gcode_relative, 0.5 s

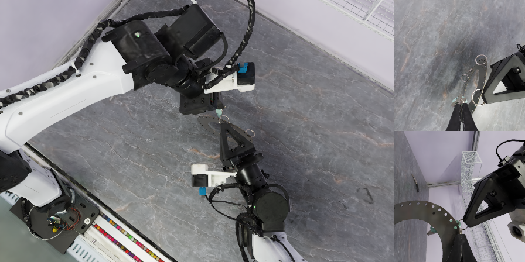R 347 60 165, 47 87 17, -1 -19 98, 2. L 376 102 194, 24 -50 -83, -83 -55 9, 1. Camera 169 7 769, 22 16 -96, 58 -81 0

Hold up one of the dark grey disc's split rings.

T1 G91 G1 X-0.1 Y-0.1 Z-0.3 A0.9 B1.6 C0.3 S0.0
T2 G91 G1 X-0.3 Y-2.0 Z2.2 A4.6 B1.0 C-6.2 S0.0
